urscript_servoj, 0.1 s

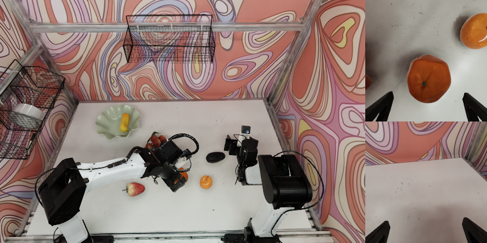R joints 1 99 26 54 4 3, 420 -313 88, 94 -6 -34, -8 -100 -3, 94. L joints -53 102 69 -34 0 0, 247 -22 73, 22 -30 -93, -79 -61 1, 94. Camera -114 -57 883, 63 0 -78, -1 -100 -1
servoj([0.0154, 1.7364, 0.4603, 0.9400, 0.0662, 0.0508]) # right
rq_move(2) # right
servoj([-0.9272, 1.7852, 1.2080, -0.5951, -0.0022, -0.0032]) # left
rq_move(3) # left

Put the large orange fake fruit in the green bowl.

servoj([-0.9278, 1.8957, 1.1871, -0.4531, 0.0002, -0.0005]) # left
rq_move(1) # left
